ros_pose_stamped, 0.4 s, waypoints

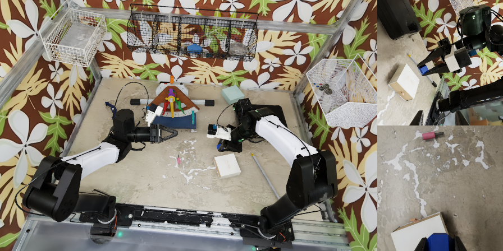R 270 -118 126, -2 47 -88, 100 -4 -4, 27. L 263 73 208, 19 -98 -11, -41 -18 90, 33. Camera -158 2 876, 57 2 -82, 8 -100 3
right_pose: {position: {x: 0.2702, y: -0.1176, z: 0.1260}, orientation: {x: -0.702, y: -0.669, z: -0.162, w: 0.182}}
right_gripper: {position: 0.0268}
left_pose: {position: {x: 0.2632, y: 0.0732, z: 0.2083}, orientation: {x: 0.739, y: -0.096, z: 0.209, w: 0.633}}
left_gripper: {position: 0.0333}

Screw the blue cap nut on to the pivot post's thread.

right_pose: {position: {x: 0.2342, y: -0.0712, z: 0.1887}, orientation: {x: -0.633, y: -0.626, z: -0.321, w: 0.321}}
right_gripper: {position: 0.0000}
left_pose: {position: {x: 0.2111, y: 0.0365, z: 0.2270}, orientation: {x: 0.717, y: -0.021, z: 0.045, w: 0.695}}
left_gripper: {position: 0.0341}
